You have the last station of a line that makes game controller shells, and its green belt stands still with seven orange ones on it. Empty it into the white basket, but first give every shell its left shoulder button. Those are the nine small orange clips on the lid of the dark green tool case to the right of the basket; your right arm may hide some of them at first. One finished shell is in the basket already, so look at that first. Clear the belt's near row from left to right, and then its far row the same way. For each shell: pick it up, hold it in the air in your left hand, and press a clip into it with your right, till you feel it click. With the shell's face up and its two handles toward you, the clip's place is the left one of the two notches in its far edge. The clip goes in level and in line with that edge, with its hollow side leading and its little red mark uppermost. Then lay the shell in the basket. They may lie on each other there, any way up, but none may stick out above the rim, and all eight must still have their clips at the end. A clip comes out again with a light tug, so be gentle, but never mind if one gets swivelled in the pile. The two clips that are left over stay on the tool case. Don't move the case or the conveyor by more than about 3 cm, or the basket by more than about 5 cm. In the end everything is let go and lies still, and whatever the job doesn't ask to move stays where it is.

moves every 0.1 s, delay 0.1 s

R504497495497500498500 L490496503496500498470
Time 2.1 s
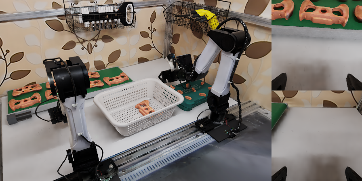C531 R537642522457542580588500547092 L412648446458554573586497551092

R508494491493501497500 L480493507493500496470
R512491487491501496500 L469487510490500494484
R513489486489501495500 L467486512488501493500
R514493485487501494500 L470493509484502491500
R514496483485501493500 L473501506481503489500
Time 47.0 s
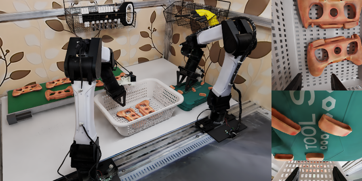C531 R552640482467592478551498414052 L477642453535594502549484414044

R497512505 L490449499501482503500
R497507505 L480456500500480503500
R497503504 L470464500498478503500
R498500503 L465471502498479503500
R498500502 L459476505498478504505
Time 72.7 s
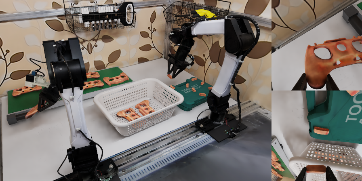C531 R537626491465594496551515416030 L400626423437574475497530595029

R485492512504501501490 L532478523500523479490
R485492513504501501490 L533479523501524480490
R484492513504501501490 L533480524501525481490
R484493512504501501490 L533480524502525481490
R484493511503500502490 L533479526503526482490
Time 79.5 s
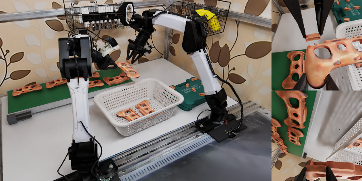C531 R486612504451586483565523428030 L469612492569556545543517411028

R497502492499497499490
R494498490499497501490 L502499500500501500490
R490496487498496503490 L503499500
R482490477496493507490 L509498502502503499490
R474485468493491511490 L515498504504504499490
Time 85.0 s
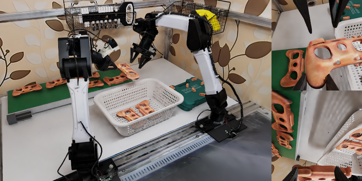C531 R495615499457588480569517430057 L469613490569558544544516411028

R523496487511495499500 L506499481500499500490
R524504483510495497500 L511503476499498500490
R531510474510495495500 L515509468497496500490
R523503481509496497500 L512505478498497500490
R523500484510495497500 L513505480499496500490
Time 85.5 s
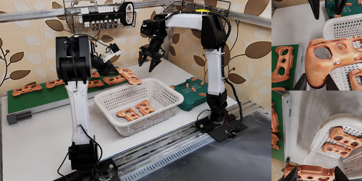C531 R506616490462591483574519435057 L472615479568559543545513411028

R525503484510495497500 L512507480498495501490
R534510477509494494500 L515513471496495501490
R526507482507496496500 L512507480497496501490
R528505485507495496500 L511509482498495500490
R532508486507495495500 L510513481498494500490
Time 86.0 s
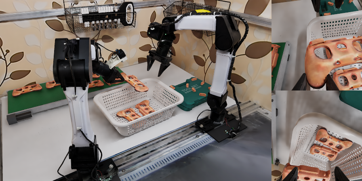C531 R515618482467593488578520441057 L478618469567561543547511412028

R540512481507494493500 L513521473496494500490
R531507487506495495500 L510514482497495501490
R533507491506494495495 L507516488498495501490
R537510492505494493495 L506521491498494501490
R547515489504493491500 L507531485497494501490
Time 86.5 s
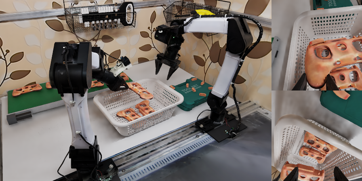C531 R526620476471595491583520447054 L483625460565563543550507414028

R538510492503495493500 L506524490497495500490
R539509495503494493500 L502519498499495500490
R542511497502493493500 L499517505501495500490
R550514496502492491500 L499524503500496500490
R541511496502493492500 L500522501498497500490
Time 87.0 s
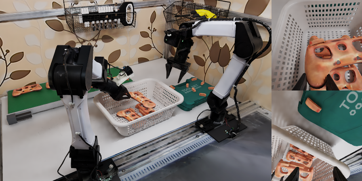C531 R540624474477597491586516452053 L485634455563565543554504416028

R540510496501491492500 L500522502498497501490
R542511499500490492500 L500521503498497501490
R550514500499490492500 L500524502498498501490
R540511498500491493500 L499522501497498500490
R540510496499489493500 L499517501497498500490
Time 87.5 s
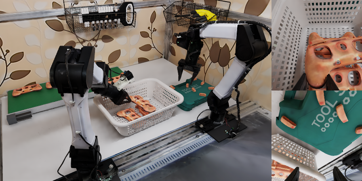C531 R555627476484598491589511456053 L485639455562565544555504417028

R539509496499488493500 L499511501
R543511497498489493500 L499509501
R539510496498489493500 L499510500
R532511494497489494500 L499511500
R525512493497490495500 L499510499
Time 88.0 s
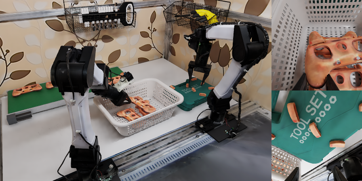C531 R568630478489599489592506462053 L485641456562565545556504417028

R521513492497492495500 L499507499
R517512493497493496500 L500503499
R515511495498495496500
R513511497499496497500
R512511497498496497500
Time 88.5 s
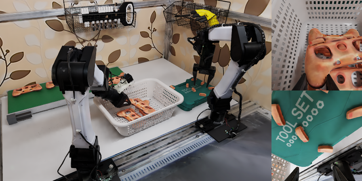C531 R573633477492599486595504469053 L485643456561566544557503418028

R512511497498497497500
R511510497498497497500
R509508496499497497500
R507506496499498497500
R506505496499498497500
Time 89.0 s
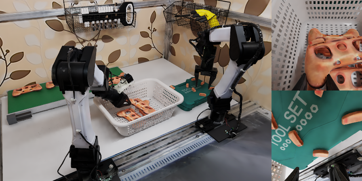C531 R576635477493599486596503471053 L485643456561566544557503418028

R505505496499499497500
R505505495498499497500
R505505495498500497500
R504503496
R503502497
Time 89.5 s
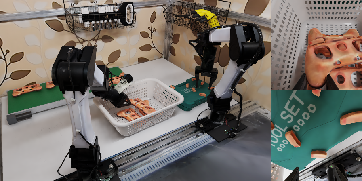C531 R577636476495599485596501472053 L485643456561566544557503418028

R502501498
hold
hold
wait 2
L500500500500500500517
L500500500500500500517
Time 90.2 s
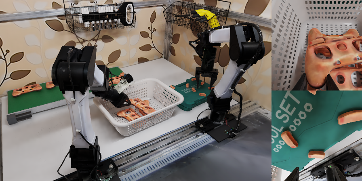C531 R577636476496599484596499472053 L485643456561566544557502418028

L500500500500500500516
hold
hold
hold
R499508499 L498487499501498500500
R499518499 L497474498501495500500
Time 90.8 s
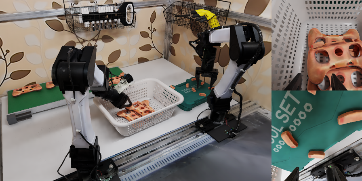C531 R577637476496599484596499472053 L485643456561566544557502418044

R499521499 L494460498503490499500
R499518503 L492448500504485498500
R498513507503501501500 L491451501504484498500
R498508507503501501500 L484457504503482498500
R498504506 L476460508502481498500
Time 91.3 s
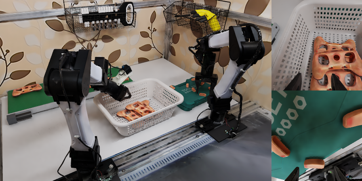C531 R578643474496598483596499472053 L483630455556563554566505425044

R498502505 L474463511502481499500
R498502504 L468463516504481499500
R499502504 L460466519505479498500
R499502503 L460472517505481498500
R499501502 L458475519505481498506
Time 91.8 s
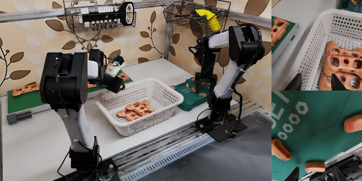C531 R578643475496599484596499472053 L474621459545561565580504440044

R499501501 L458475521507481499506
L460475523508482499500
L458478526509481499500
L456482528509481499500
L458484527509482499500
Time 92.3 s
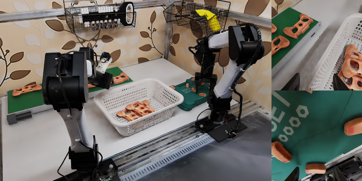C531 R577644475496599485596500472053 L461619464531559574591504459050

L456485528509481500506
L455484529510481500506
L458483528510482500500
L455485529511481500500
L454485530512480500500
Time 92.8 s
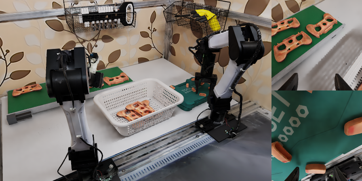C531 R577644475496599485596500472053 L447622471516557580598503479055

L456485529511481500500
L454488529511480500500
L454489529512479501500
L456489527512481501500
L460496525511480501500
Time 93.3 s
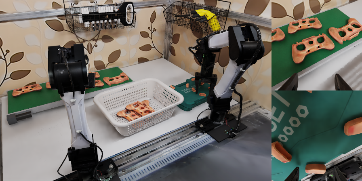C531 R577644475496599485596500472053 L434628479499554584600502500055

L464497523512481501500
L468497521512482501500
L473495518511485502500
L479494513510487502500
L484494510509490502500
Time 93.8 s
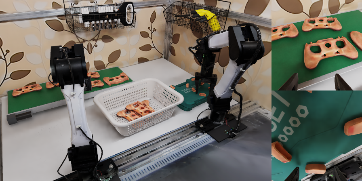C531 R577644475496599485596500472053 L425635484484550585598501518055

L487495508508491501500
L489498506506492501500
L491501504505493501500
L493501504504494501500
L494501503504494501500
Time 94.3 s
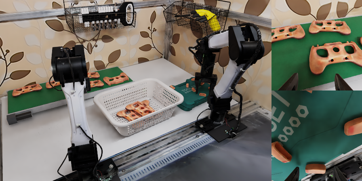C531 R577644475496599485596500472053 L422637486477546586597500525055

L494501503504495501500
L494498503504496501500
L494496503504496501500
L494494502504497501500
L495493502503497501500
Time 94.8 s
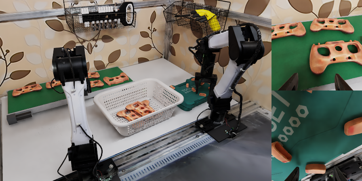C531 R578644475496599485596500472053 L422639486475546585596500528055

L496494502503497501500
L495495502503497501500
L496495502502498501500
L497497501
L498498501
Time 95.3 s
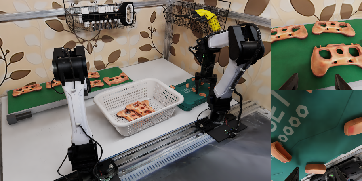C531 R578644475496599485596500472053 L421638487473544586595500530055

hold
hold
hold
R500500500500500500460 L501506506
R500500500500500500460 L502512510501501500500
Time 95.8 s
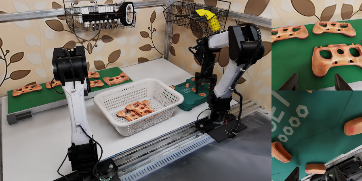C531 R578644475496599485596500472043 L421638487473544586595500530055

R500500500500500500466 L503515513
R500500500500500500471 L503507510
R500500500500500500471 L502499510503501501500
R500500500500500500471 L500495511504501501500
L500499511503501501500
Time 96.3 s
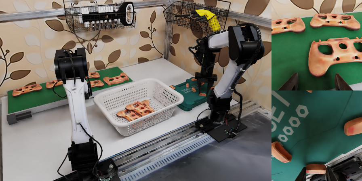C531 R578644475496599485596500472030 L421645489473545585595500530055

L500503509
L500504508
L500502508
L500501508
L501499507
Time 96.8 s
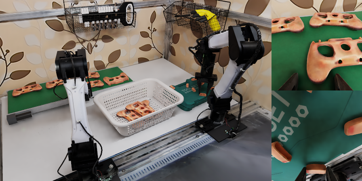C531 R578644475496599485596500472030 L421648491473545585595500530055

L501497506
L501497504
L502497503
L501498503
L501497503
L502497503
L502498502
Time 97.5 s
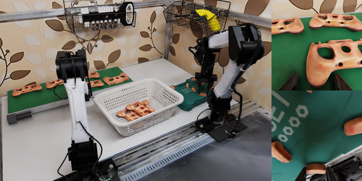C531 R578644475496599485596500472030 L420648492473543586595500530056

L502500501
hold
hold
hold
R499491500 L500502500500500500485
R498482500501500500490 L500503500500500500485
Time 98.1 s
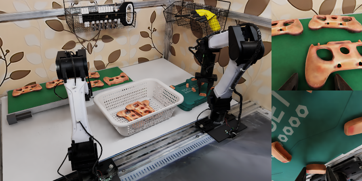C531 R578644475496599484596499472030 L421647492473543586596500530052

R490471501504501501490 L500503500500500500485
R482463503508502502490 L500501500500500500493
R471462502510502503490 L500501500500500500489
R465464500509504504490 L500501500500500500492
R473475499506505504490
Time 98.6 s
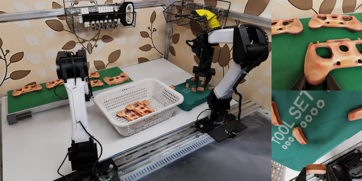C531 R572634475495599491596502473030 L421648492473543586596500530029

R471477502506507505490 L500501500500500500492
R467478504506507505490 L500501500500500500492
R470479505507505505490 L500501499500500500492
R467479510507506506490 L500501499500500500474
R465481513507507507490
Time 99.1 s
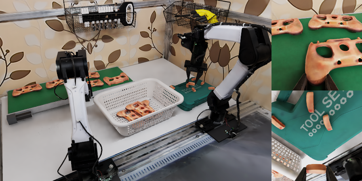C531 R560627475490599496595508470030 L421648493473543586596500530027

R468483513506504506490
R465483518507504508490 L500486499
R462483521507505509490 L500471499
R465484519507504509490 L500468499
R464484521507503510490 L502455499500503502490
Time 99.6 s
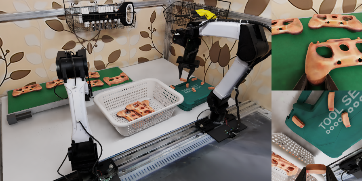C531 R550623478486599499593513467030 L421647492473544586596500530027

R463483522507503511490 L505446500501505503490
R464483521507502510490 L506449499501506503490
R461483522506502511490 L516452496501510505490
R461483522506502511490 L525458493500514506490
R462483523505502512490 L530463491498516507490
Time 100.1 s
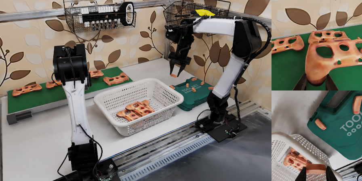C531 R539620483479598503591521464030 L422631493476541588597504524027

R460483523505501512490 L536464490499518508490
R460483523505501513490 L538465488499519509490
R460483523505500513490 L538468488499519508490
R460483523504500512490 L540470487499519508490
R459482523504500512490 L541471486499519509490
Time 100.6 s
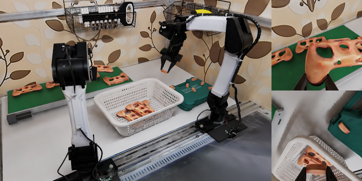C531 R528618490470595504588529462030 L435620491491540591599513504027

R460482523503500512490 L540472486499518508490
R460482522504499510490 L541470486500518508490
R459482522504499507490 L541468486501518509490
R460482521504499506490 L539467487501518508490
R461484520504499505490 L541467487501518508490
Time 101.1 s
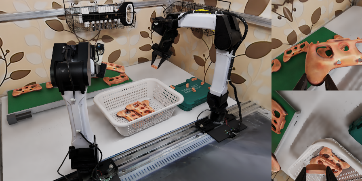C531 R516615497464593504586535462030 L450613487507542591596523482026

R464485518503500504490 L542469486501519508490
R466486516502500503490 L541472486501518508490
R465486512502500503490 L542478486501518508490
R466488509 L540482488501517508490
R469489506 L537485489501515507490
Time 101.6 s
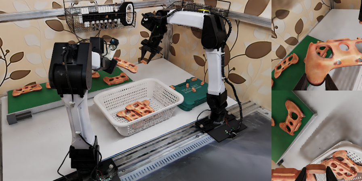C531 R503611504461592505585538463030 L466606485523543587587532462026

R475490505 L529485491502513506490
R481492500 L519492494502510504490
R485493497 L510498497501508503490
R486494495503500501490 L507502499501507502490
R486494497504500501490 L507505500500506502490
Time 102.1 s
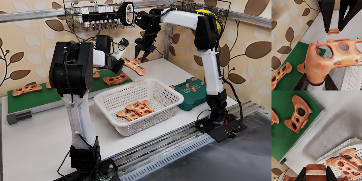C531 R496610503461592503585537462030 L475606484531544584578538451026

R487494499504500501490 L506505501501505501490
R488494501504500502490 L506503501501505501490
R488494501504501502490 L507502501502505500490
R488494501504500502490 L507503500502505500490
R488494501504500502490 L506502500502505500490
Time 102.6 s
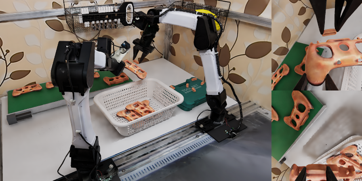C531 R494610501462592503585537462030 L476609485533546583575540448026

R489494503504500502490 L505500498501504500490
R491494505504500502490 L504500497500503500490
R492494505504500502490 L503500497
R492494505504500502490 L503500497
R492494505504500502490 L503500497
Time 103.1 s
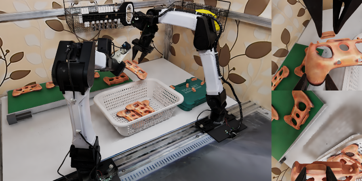C531 R493610500462592503585537462030 L477610486534545582574541447026

R493495504504500502490 L503500497
R495497503503500501490 L502500497
R497498503 L501500497
R497498502 L501500498
R497498501 L501500498
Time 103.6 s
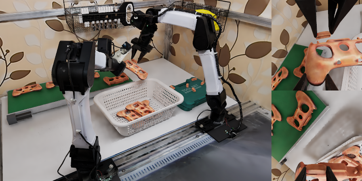C531 R492609501462592506585538463030 L477610485535545582573541446026

R497498500 L501500498
R498499499
hold
L499498499
L499498500
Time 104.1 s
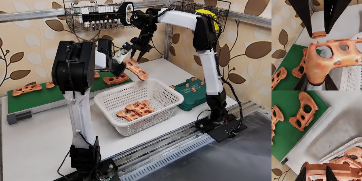C531 R492608502460592508584540464030 L478610485536545581573540445026

L499498500
L499498500
R498502498498500502490 L499498500
R495503498498500503490 L499498500
R495503496498500502490 L499498500
R496503495 L499498500
R495503489497498501490 L500496501502500500490
R493503484495497502490 L501495502
R488502471491493504490 L504489505505501499490
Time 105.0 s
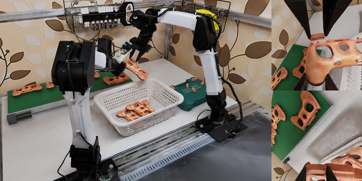C531 R490608501459591507583541463030 L478610485536545582573541445026

R483500458487490506490 L507484508508502498490
R483499458487490506490 L508483508508502498490
R479496445483486508490 L511476511511503497490
R475494431478482510490 L514468513515504496490
R475493430478482510490 L514467514515504496490
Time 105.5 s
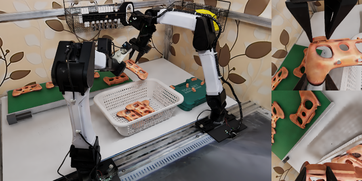C531 R489609499458591505584541463030 L478609485536545582573541446026

R478494435479483510490 L514468514515504496490
R478494435479483510490 L514468514515504496490
R478494435479483510490 L514468514515504496490
R478493436479484510490 L515467514515504496490
R483494450483487508490 L512473512512503497490
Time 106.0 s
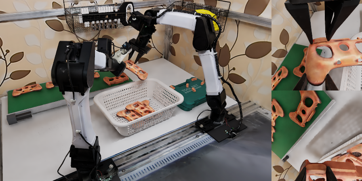C531 R489609499458591505584541463030 L477610485535546582573541446026

R486496461487490506490 L510479510510503497490
R489497469490492505490 L508483508508502498490
R489498470490492505490 L508484508508502498490
R492498476492494504490 L506487506506502498490
R494499481494495503490 L505490505505502498490
R495499485495496502490 L505492504504502498490
R496499488496497502490 L504493504504501499490
R497500490497498502490 L503495503503501499490
R498500493498498501490 L503496503
R499500496499499501490 L502498502502501499490
R500500498500500500490 L501499501
R501501500 L501500501501501499490
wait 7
L502499501
L502498501
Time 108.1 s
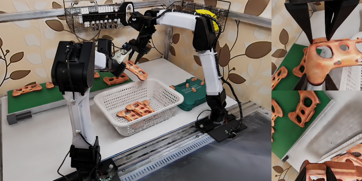C531 R489610498459591504584540463030 L478610485536546582573541445026

L501498502
R500498501 L501497502
R500498501 L502497502
R500498501 L502497501
L501498501
R501498501501500500528 L501498502
R501498501501500500528 L501498502
R501499500501500500525 L501498501
R502499499 L498502501
R502499499 L498502501
